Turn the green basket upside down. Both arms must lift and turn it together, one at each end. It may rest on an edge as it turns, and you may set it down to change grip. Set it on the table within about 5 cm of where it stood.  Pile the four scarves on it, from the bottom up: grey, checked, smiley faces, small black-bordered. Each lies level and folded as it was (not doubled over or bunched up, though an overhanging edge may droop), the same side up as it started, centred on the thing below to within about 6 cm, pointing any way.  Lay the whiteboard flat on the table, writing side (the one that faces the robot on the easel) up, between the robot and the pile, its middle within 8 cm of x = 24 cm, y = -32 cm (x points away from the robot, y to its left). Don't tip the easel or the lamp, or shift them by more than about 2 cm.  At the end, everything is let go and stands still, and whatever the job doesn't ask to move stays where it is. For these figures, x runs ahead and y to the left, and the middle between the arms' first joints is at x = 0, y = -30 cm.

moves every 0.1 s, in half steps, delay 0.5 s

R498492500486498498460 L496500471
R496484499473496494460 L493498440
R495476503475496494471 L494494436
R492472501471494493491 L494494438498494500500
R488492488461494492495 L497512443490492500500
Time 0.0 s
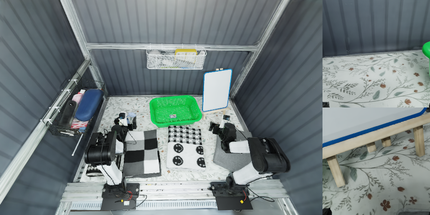C549 R606699387512540591598507484090 L447684392511507599599500489090

R487502482459494491500 L495530441482488499500
R480480489463492490500 L521518457473482504460
R477464492467494489500 L551500472465480507460
R483466495475496490500 L543494485470482507479
R480466497479496491500 L529504480464476508500
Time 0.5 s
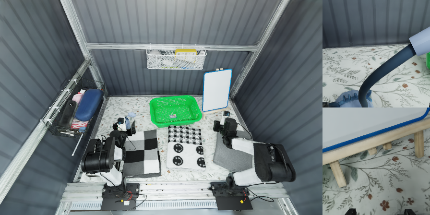C549 R605695388511552585599503485043 L446686380508511599600499492090

R479472495478496488500 L523530471452472509500
R478472499480496489500 L536526467454478509500
R471468505478496488500 L535502461456476509500
R471478505472496487500 L530500452451470513500
R477488502476496488500 L515504456460474510500
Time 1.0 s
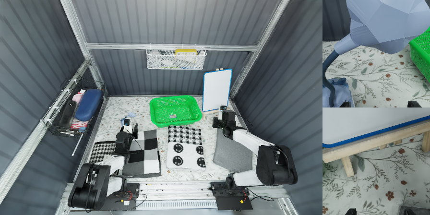C549 R601690388510565576599498488043 L456682374505520598600501495050

R473490502474496488500 L516498460458474512500
R469492501472496485500 L516500466451472513500
R460490512470494483500 L541490486450474510500
R457492513470494483500 L550486502452476509500
R475498502474498486500 L521500497462478510500
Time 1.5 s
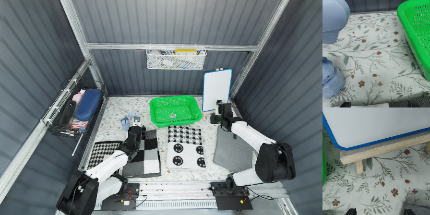C549 R595683390511572568599492493043 L469681369498544590600505500050

R480504501474500488500 L517514505460480512500
R478506500472500485500 L520518515457482513500
R477504504478500488500 L523510520464486510500
R475510506476498488500 L524516528464488508500
R475516504474498488500 L518522529460488510500
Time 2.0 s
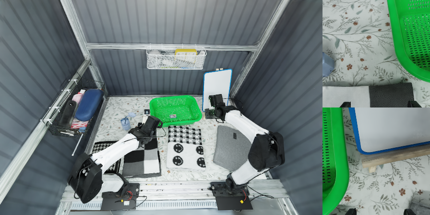C549 R587680395513580558599484501043 L481677370488565575599509508050

R481512507477498490500 L516520529464490508500
R481518505475498490500 L503530533460490508500
R484522499473498490500 L490532523458492510500
R483518503475498490500 L491526529460492508500
R486520502479498493500 L487526520467496507500
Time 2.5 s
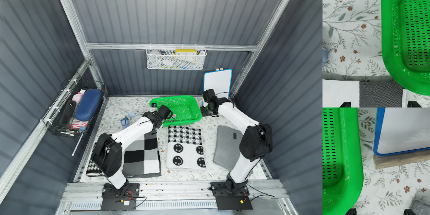C549 R582681398516587546597478507043 L490679378478580556598517513050

R490518500483498493500 L483522507470498507500
R491514503488500496500 L479516503475500506500
R491510505490500496500 L483512505479500507500
R489510502492500497500 L483512503481500505500
R489508502492500497500 L486514502483500505500
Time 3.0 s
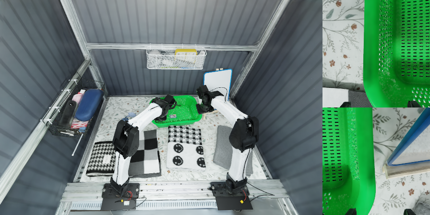C549 R578684402519592536596476512043 L493684389474588540596522515050

R489510502492498497500 L486514502483500505500
R489510504492500497500 L485512504485500506500
R489510502492500497500 L486510502485500506500
R490508498492500497500 L485510496487500506500
R493506495494500497500 L485508490489500504500
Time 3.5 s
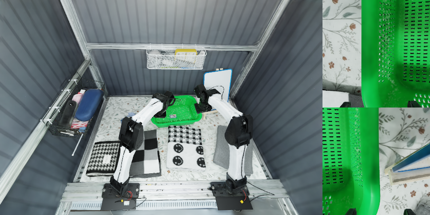C549 R577686404520593532596475513043 L492686393473591532596523514050

R493506493 L488508488489502504500
R495504493 L487506490491502505500
R495504493 L487506490491500505500
R497504495 L489506492493500503500
R498504498 L494504497
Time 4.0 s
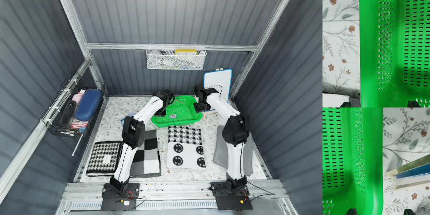C549 R576687406520593531596475513043 L491686395473592529596524514050

L498502498
hold
hold
hold
hold
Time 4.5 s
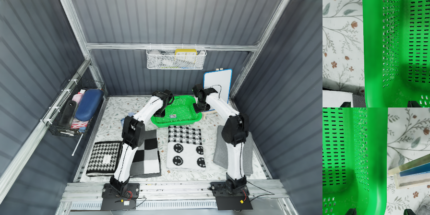C549 R575687405520593529596475514043 L490687394471592526596526512050

hold
R502512502492500499500 L495514505494498499500
R503526507486500498500 L489528508488498498500
R509544507478502499500 L482544509482496497500
R514556502474504498500 L475554504476494498500
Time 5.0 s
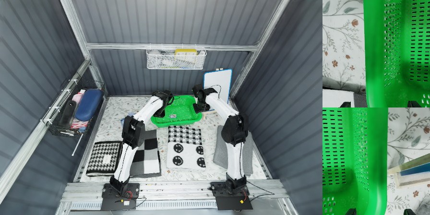C549 R575687405521593529596474514043 L490687394471592525596527512050

R516550503476504498500 L481546505480494499500
R514540504484504501500 L489536506486496498500
R514520500489504502500 L494518499490498498500
R513508494493504503500 L499506496
R509502495495504503491 L499498496498500500491
R506504499497502504491 L499500494498500500491
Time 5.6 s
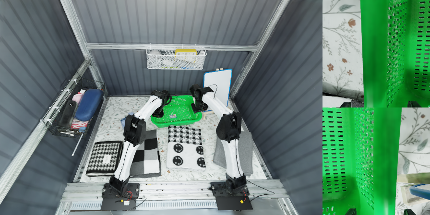C549 R574694409524595521595473516043 L487695397472595516596526513050

R501486508509504506482 L495484507508500501482
R495472517517504507482 L493468519520500501482
R489460518533504509482 L490454527536500504482
R488444522546504513484 L491436531552500502483
R483434528558504515491 L487428532562500506491
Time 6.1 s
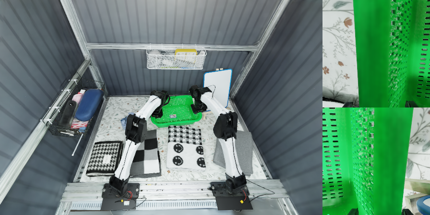C549 R575696409524595518595473515035 L486697398473595513596526513042

R478426539564504516491 L480424537567498511483
R477422541568504519491 L478422539569496513491
R480418539570504519490 L482420540571496511491
R486414538572502520490 L488420539573496512491
R490410539574502520490 L492418539573496510490
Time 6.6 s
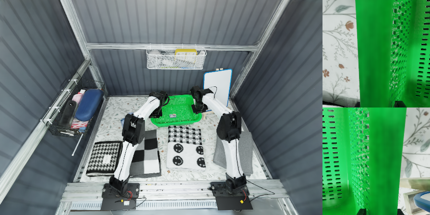C549 R575696408522594525596474512024 L486696397474594521596523514026

R491412541574500520490 L496420540575496510490
R491414541576500518490 L498424540576496508490
R491420541576498518490 L500430538576496504490
R492422539578498518490 L502432537579498502490
R490422537580496519490 L503430533579500498490
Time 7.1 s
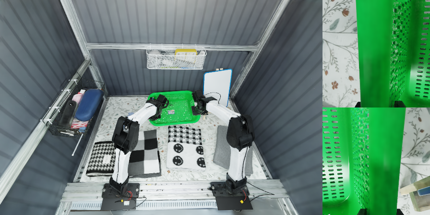C549 R572693408515586549598480506023 L483693398471584545596522519026

R488418535580494519490 L503426531580502494490
R489426531578492518490 L500432524578504494490
R488432524576492520490 L499436518574504494490
R489440520570490519490 L500442512568506493490
R491446517564490518490 L503448509562506492490
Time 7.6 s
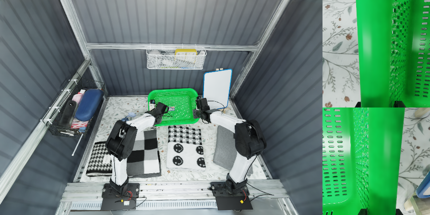C549 R573694408508567573599486501022 L483693400472564572596517523025

R491460519560488516490 L501462508558508493490
R494470515556488515490 L501478506554508492490
R495494507541488511490 L498502500537510494490
R496518497525488510490 L497522493521510497490
R497512495515488508490 L497516493512508500528
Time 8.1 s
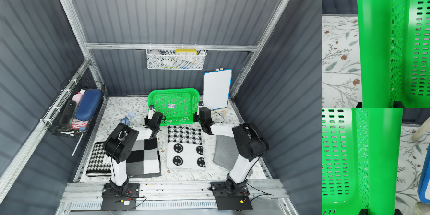C549 R572695409502544590600492501021 L483694401479539590598508520023

R497510491507490507490 L499512494506506501529
R500508490503492505490 L499504494504504501519
R500508490501492504490 L500484498509504495500
R498508489501492504490 L500480500509502495500
R498506489499492504490 L500480498509502495500
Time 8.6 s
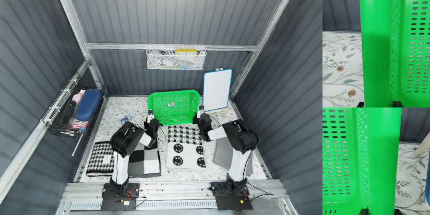C549 R572697411498525597600495503021 L482697401483522596598503517031

R497506491500494502490 L498472489507500497500
R499504494 L497464481502498498500
R499504496 L500446464500498500500
R500504498 L506426452
R500504498 L512432439497500506500
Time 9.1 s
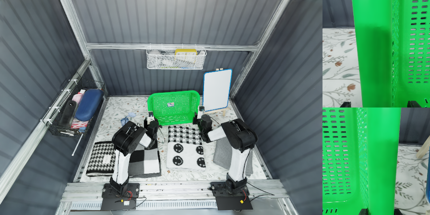C549 R572698411496524597600496505021 L482700401484524596599506515050

R500504498 L515448433492504513500
R500504498 L513462454484512524515
L510466473479518533515
L509464491475524541508
L516460501473528542500
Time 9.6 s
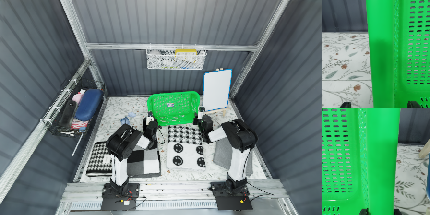C549 R572698410494523597600497507021 L482691395485522596599505514050

L515456506473530544500
L514458504470530546500
L512460500470532546500
L512462498468532548500
L509460495470532546500
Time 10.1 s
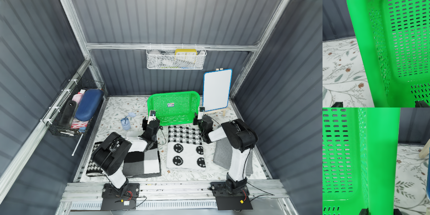C549 R572698410494523597600497507021 L485684389491528595598520504065

L509456495470532546500
L507458497470532546500
L504456499470532546500
L503464505470532546500
L503478509468532548500
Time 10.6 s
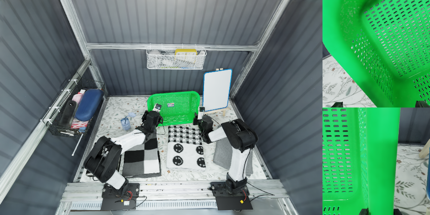C549 R572698410494523597600497507021 L488675392498541591589543482065

L502494512464532549500
L500498510464532549500
L499492508464532549500
L497488506464532547500
L497486506464532547500
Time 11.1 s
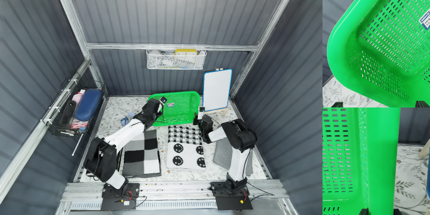C549 R572698410494523597600497507021 L490662396503554584568561459065

L495488503464530549500
L494492499464530547500
L492494497465526545500
L488502488470522536500
L488504486476514526500
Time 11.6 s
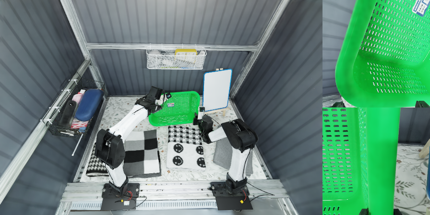C549 R572698410494523597600497507021 L492657403500567574540567438065

L487508482481510519500
L491502491486506514500
L493498495490504511500
L496496499493502509500
L496496499493502507500
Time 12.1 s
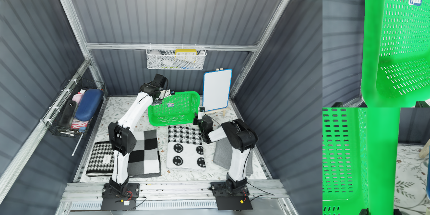C549 R572698410494523597600497507021 L493653408495576565515565425065

L494498497493502507500
L493504493493500505500
L492506489493500505500
L492508489493498505500
L493506491495498503500
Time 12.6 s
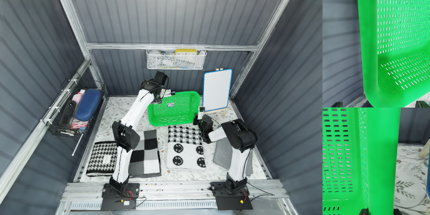C549 R572698410494523597600497507021 L493651409494577563509563423065

L495504493
L495504495
L496502497
hold
hold
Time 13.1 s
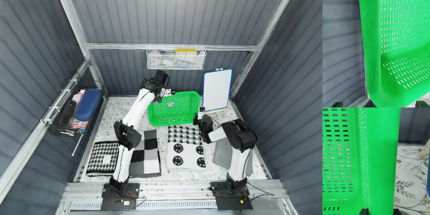C549 R572698410494523597600497507021 L493651409493578562507562422065

hold
hold
L498506514
L498514526500500500500
L498526538
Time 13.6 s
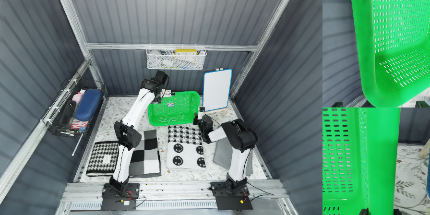C549 R572698410494523597600497507021 L493652408493579561507561421065

L497534546500500498500
L496536536
L499530530500504498500
L505516519
L510510512500506498500
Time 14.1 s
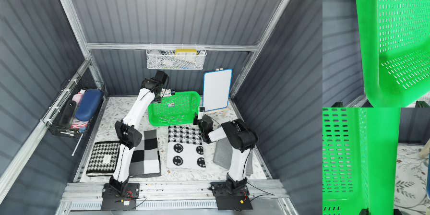C549 R572698410494523597600497507021 L492653412492579561508562422065

L511508508500506498491
L511508506500506498491
L512504504500506498482
L510504504500506498482
L508502501500504498482
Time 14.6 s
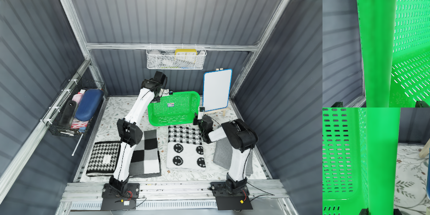C549 R572698410494523597600497507021 L490658416490579560509561421065

L508504501498504498482
L504500499500502498482
L502496498500502500482
L500496500500500500486
L500496498500502502486
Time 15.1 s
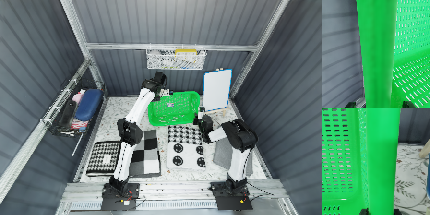C549 R572698410494523597600497507021 L491659417491579560508561421038

L500496498500502502491
L500496498499504504491
R500500500500500500525 L500496498499502504491
R500502500500500500525 L498496498
R499494504504500503517 L496500497
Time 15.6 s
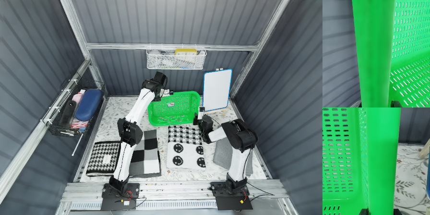C549 R572698410494523597600497507021 L491660417492580560510561421019

R495460517517502507500 L489516494495500507489
R495454519519502507500 L489518494495500507494
R495454519519502505500 L489518492495500507494
R500446510515502504500 L491518493495500507494
R500440500512502504500 L493518493495500507490
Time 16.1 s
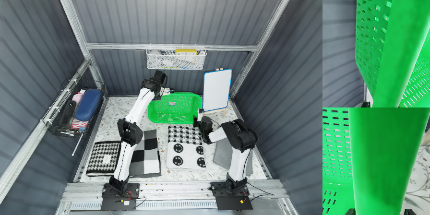C549 R572704407494531595600495508044 L493657418495578562510562422015

R503426480510502504500 L493518493493500507490
R504410462510502504500 L493518495493500507490
R505414444507500497500 L491518494493500507490
R499434431499496492500 L493516495495500507490
R488454446493486479521 L495516495495500507490
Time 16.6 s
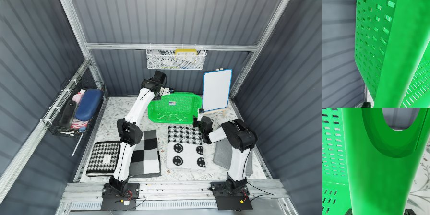C549 R572703408494531595600495508044 L493657418495578563511563423014

R481464465487476468521 L495516495495500507490
R480464483484470459512 L492514497495500507490
R479460493485466455500 L490514496495500507490
R480448499487464455500 L492514497495500507490
R480448497487464455500 L493514495495500507490
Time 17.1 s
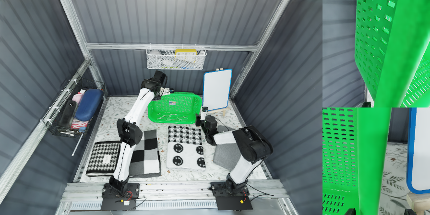C549 R573689401494527596600495507049 L493657418495578563511563423014

R485450496487464453500 L493514495495500507490
R487452494485464453500 L492514497495500507490
R487450494485464453500 L492514497495500507490
R487448492487464453500 L492514497495500507490
R487448492487464453500 L492514497495500505490
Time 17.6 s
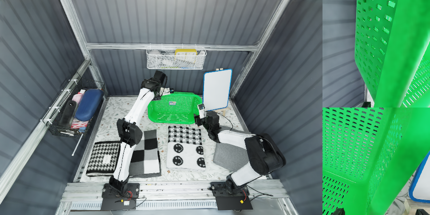C549 R570682399487538592593474524065 L493657418495578563511563423014

R489450492487462453500 L492514497495500505490
R488454500487462453500 L495514495495500505490
R485462508487462455500 L497514495495500505490
R488480512481464452500 L495512495495500505490
R484488512479462452500 L495514495495500505490
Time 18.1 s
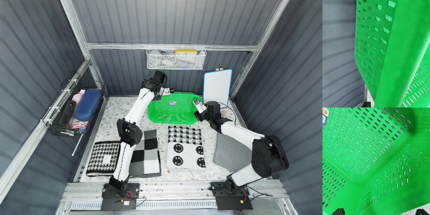C549 R568673401482552584574451546065 L492657418495578563511563423014

R486486510479462452500 L497512495495502505490
R487484506479462452500 L497512495495502505490
R488482502479464452500 L496512497495502505490
R488484502477464452500 L496512497495502505490
R488488498475464452500 L497512495495502505490
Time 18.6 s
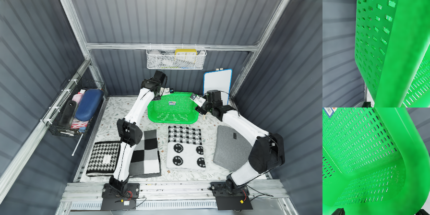C549 R567663406483561578552439559065 L492657418494578563511563423014

R488490496475464452500 L497512495495502505490
R485484506483466455500 L497512495495502505490
R479478519488466458500 L495512495495502505490
R479506531491474470500 L495512495495502505490
R485532544495484481500 L497512495495502505490
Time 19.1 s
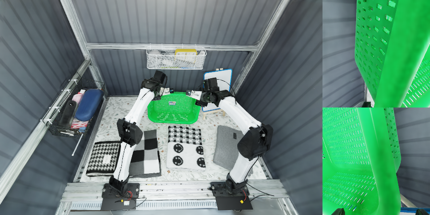C549 R565657413486571569522435572065 L492657418494578563511563423014

R497538542500494490500 L499512496495504505490
R500536536501498492500 L499512496495504503490
R506518525 L499512496495504503490
R505496517506500499500 L501512496495504503490
R506484513508500499491 L501514494495504503490
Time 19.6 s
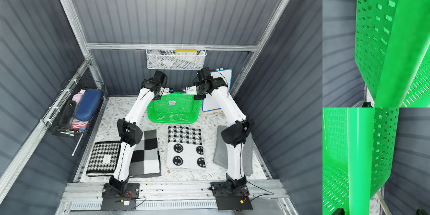C549 R559654419490579560494439579066 L492657418493578563512563423014

R506484513508500499491 L501512494495504503490
R506480515510500500482 L501512496493504503490
R505478519512500500482 L501514496493504503490
R505474521514500500482 L501512494493504503490
R507472521514500500482 L503512492493506503490
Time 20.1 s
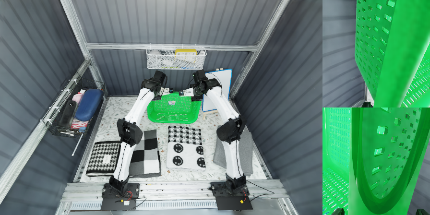C549 R558662422492582557490443581064 L491657418493577563511563423014

R508478513511500498482 L505512493493508503490
R512486502505498495482 L507512493493510503490
R515494492499498492482 L507512493493512503490
R517502484493498491482 L509510493493512503490
R517506480491496491482 L509508493493514503490
